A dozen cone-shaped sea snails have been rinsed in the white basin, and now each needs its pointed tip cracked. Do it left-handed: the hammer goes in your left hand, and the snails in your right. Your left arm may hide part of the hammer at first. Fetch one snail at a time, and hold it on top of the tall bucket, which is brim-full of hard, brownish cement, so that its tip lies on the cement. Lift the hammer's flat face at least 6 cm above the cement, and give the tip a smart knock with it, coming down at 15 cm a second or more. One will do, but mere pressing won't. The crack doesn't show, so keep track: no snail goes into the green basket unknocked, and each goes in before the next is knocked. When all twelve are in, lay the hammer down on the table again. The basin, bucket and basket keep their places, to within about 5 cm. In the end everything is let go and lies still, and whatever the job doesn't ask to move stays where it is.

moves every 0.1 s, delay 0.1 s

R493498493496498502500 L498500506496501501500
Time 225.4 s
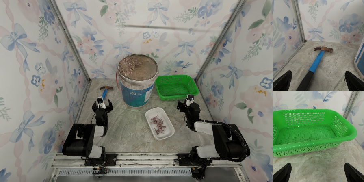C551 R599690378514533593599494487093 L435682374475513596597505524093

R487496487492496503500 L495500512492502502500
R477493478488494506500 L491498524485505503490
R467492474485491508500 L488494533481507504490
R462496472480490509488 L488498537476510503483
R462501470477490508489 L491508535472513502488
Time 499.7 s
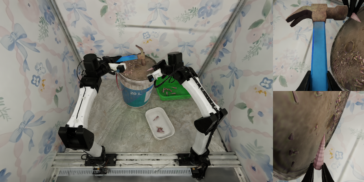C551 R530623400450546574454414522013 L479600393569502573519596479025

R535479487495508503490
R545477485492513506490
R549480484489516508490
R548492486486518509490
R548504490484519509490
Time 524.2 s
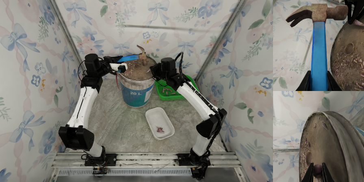C551 R525624402460538584542588480014 L481600392569501572519596480025

R502509501497500498490 L505500506
R502509501497500498490 L501500506
R502509501497500498490 L499499506
R501509501497500498490 L499498505
R502509501497500498490 L499498504
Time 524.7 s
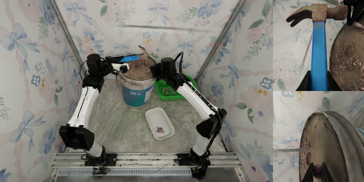C551 R525624402460538584542588480014 L483600393569502572519596479025

R501509501497500498490 L499497504
R502509501497500498490 L499497504
R502509501497500498490 L500496502
R502509501497500498490 L500497500
R502509501497500498490 L500497499
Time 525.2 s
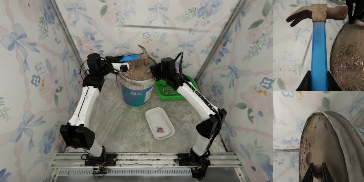C551 R525625402460538584542588480014 L482600394568502573519596479025

R502509501498500498490 L500498499
R501509501497500498490 L500498499
R501509501497500498490
R501509501497500498490
R502509501497500498490
R501509501497500498490 L502500499
R501509501497500498490 L503500499
R501509501 L503515499506500507490
R502509501497500498490 L502529499512500513490
R502509501 L501544499517500518490
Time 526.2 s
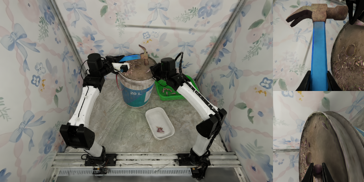C551 R525625402460538584542588480014 L483601394569501573517597482025

R501509501 L500549498519500521490
R501509501497500498490 L499542496523500522490
R502509501 L499532493527501522490
R502509501 L500520495513500514490
R501509501 L500508501498500506490
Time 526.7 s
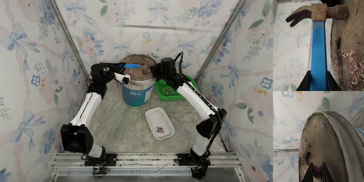C551 R525625402460538584542588480014 L483611392569494572496599512025

R501508501 L500498505487499498490
R501508501 L496489504482500493490
R502508501 L492483502482500489490
R501508501 L490484499482500488490
R501508501 L490493500483500490490
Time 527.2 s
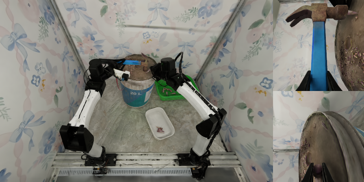C551 R525625402460538584543588480014 L483603393569497572501600504025

R502503501 L491503502483500491490
R502498501 L494510503483500491490
R502495501 L495513504484500492490
R502493500 L495511504486500493490
R502490500 L495506503488500493490
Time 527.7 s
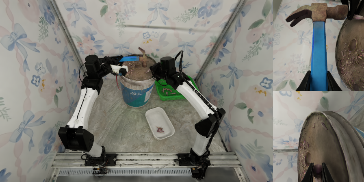C551 R525625402461541582545587478014 L481599392569499573511599491025

R502487500 L495504501490501493490
R502484500 L495503500490501493490
R502482500502500502490 L496504501491501494490
R502483499503500503490 L497505501493501496490
R502483499503501503490 L498506501494501497490
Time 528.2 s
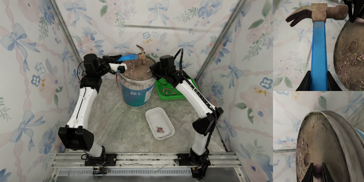C551 R525625402462544581546585475014 L479598392569499573517597485025

R503483499503501503490 L498508502494501498490
R502483499504500503490 L498508502495500499490
R502482499504500504490 L497508502495500499490
R502482499504500504490 L498508502496500499490
R502484499504500503490 L499506502497500499490
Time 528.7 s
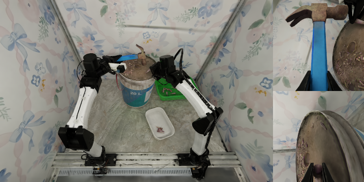C551 R525625402462545581547585475014 L479598392569500573518597482025

R502484499503500503490 L500504501
R502484499503500503490 L501503500
R502484499503500503490 L501502500
R499485499504500504490
R496485499504499504490
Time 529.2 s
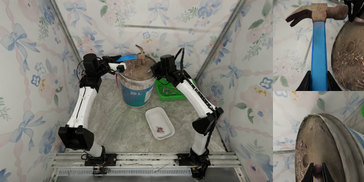C551 R527625402464546581547584474014 L479599393569501573519596481025

R495485499504499505490
R495485499504499504490
R495485499504499504490
R496486499504499504490
R496486499504499504490
R497486499504499504490
R498488499503499504490
R499490499502499503490
R499492498
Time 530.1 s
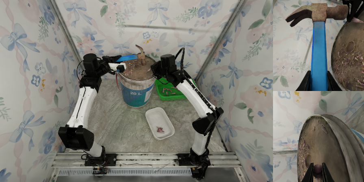C551 R527623403463543582545586476014 L479599393569501573519596480025

R499494497
R499494497
R500495497
R501495498
R501497499
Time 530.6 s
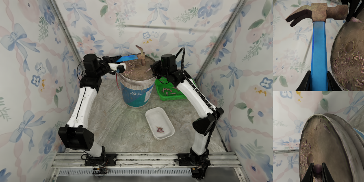C551 R526622402462542582544587477014 L479600393569501573519596480025

hold
R500502500
R500503500
R500503500
R500503500
R500503501
R500503501
R500502500
R500502500
R500502500
R506495498500501499490
R511488495
R524482492500502495490
R535477490500502491490
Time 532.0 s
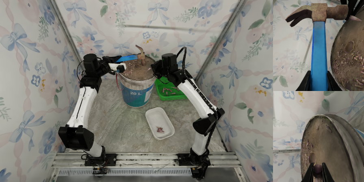C551 R528619402462541583544587477014 L479600393569501573519596480025

R543478488499501486490
R547490488498500482490
R547505488496499479490
R544522491493498476490
R540533494492497476490
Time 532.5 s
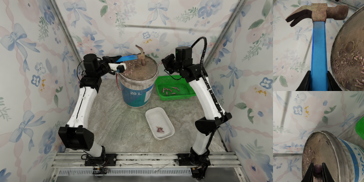C551 R547609399472543586556580478014 L479600393569501573519596480025

R536540497492496476490
R531547500492495477490
R527546503493494478490
R522545507494492479490
R519541511496491480490
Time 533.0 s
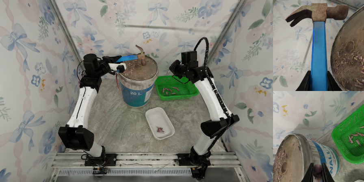C551 R560625399482558580575561473014 L479600393569501573519596480025

R517540512497491481490
R516540513498490481490
R515539514498489482490
R515538515498489482490
R514538516498489483490
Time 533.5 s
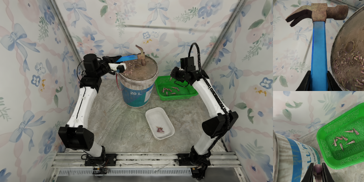C551 R567639403488565575587543477014 L479600393569501573519596480025

R513543518496488483490
R513549520494488483490
R513555522492488483490
R513560521491488483490
R513561520490487483490
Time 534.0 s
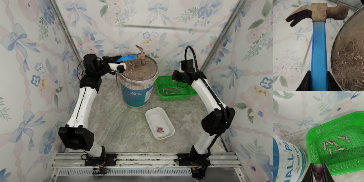C551 R574651408492569572596526486014 L479600393569501573519596480025

R513559519491487484490
R514558519491486484490
R514558519491486485490
R514559518490486485490
R514559518490486486490
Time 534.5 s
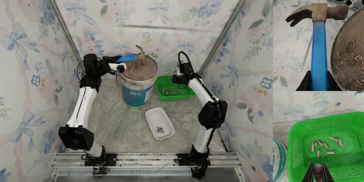C551 R581670416497577564600505499014 L479600393569501573519596480025

R514555518491485487490
R514550519492485488490
R514547520492485488490
R513548519492484488490
R512552516491484489490
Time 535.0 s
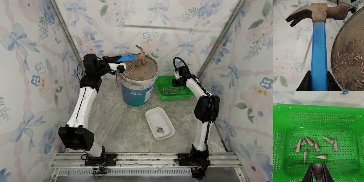C551 R587685422499582557599492512014 L479600393569501573519596480025

R512556512490485490490
R512557511490486491490
R509555508492490494490
R507553505493493497490
R503544502495496499490
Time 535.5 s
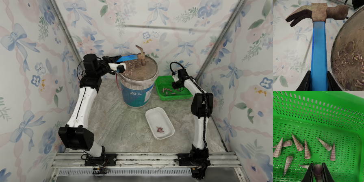C551 R593702428501586551595483527014 L479600393569501573519596480025

R501538501496497500490
R499532498496498500517
R499530495495498500517
R499529494494498500515
R499529493493498500500
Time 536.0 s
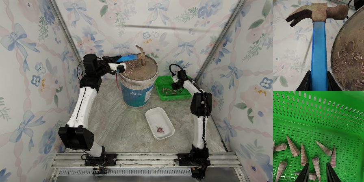C551 R593705430501585553594481528030 L479600393569501573519596480025

R499528492493499500500
R499528492493499500500
R498516492494499500500
R497499491495499501500
R492469483494497500500
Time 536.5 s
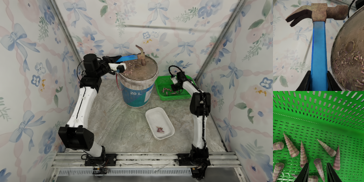C551 R593710428501587549594483529030 L479600393569501573519596480025

R486445475494495500500
R480428465494492500500
R481435470497493500500
R475432462497492500500
R475442459496491500500
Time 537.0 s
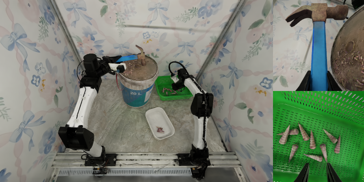C551 R590698421499591542592485535030 L479600393569501573519596480025

R474449452494491500500
R475455450495491500500
R477463447494491499500
R478470447494491499500
R479476448494491499500
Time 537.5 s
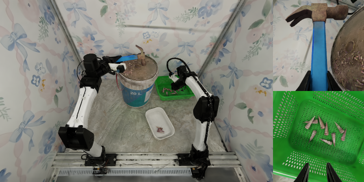C551 R581684406495593537588486545030 L479600393569501573519596480025

R479479448494491500500
R479480448495491500500
R479482448496490500500
R479485447496490500500
R480488448496490500500
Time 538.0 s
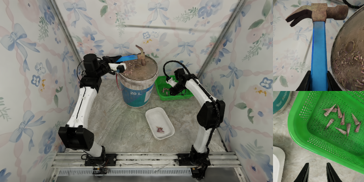C551 R573681389492595530582489556030 L479600393569501573519596480025

R481492449496489499500
R481495449496489499500
R482497449496489499500
R482499450496488500500
R483501452496488500500
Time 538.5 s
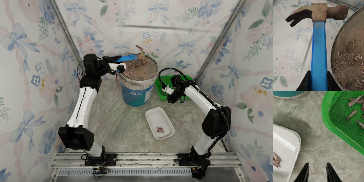C551 R565683370490597521573492568030 L479600393569501573519596480025

R483503453497488500500
R483505455497487500500
R483507456497487500500
R483507458498487500500
R483510459498486500500
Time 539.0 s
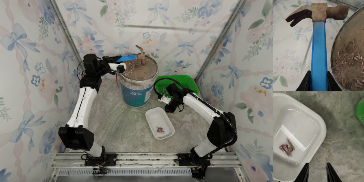C551 R559689353489599513560496580030 L479600393569501573519596480025

R484510461498486500500
R485509465498487501500
R489505473499490501500
R491504478500492501500
R493503482500493501500
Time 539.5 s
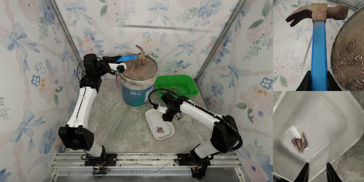C551 R553695341489599507548499588030 L479600393569501573519596480025

R494503483500494501500
R495502485500494501500
R495500486500495501500
R496499487500495501500
R496498488500496501500
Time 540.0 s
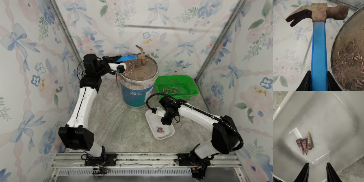C551 R551699337489599505542500591030 L479600393569501573519596480025

R497499488500496501500
R497499487499496501500
R498497489500497501500
R499495491
R500493493
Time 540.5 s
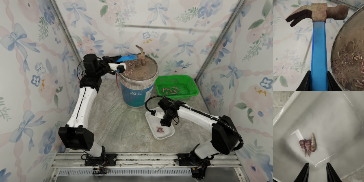C551 R550701335489599504539500592030 L479600393569501573519596480025

R501493493
R501493493
R501494493
R502497494
R502500495
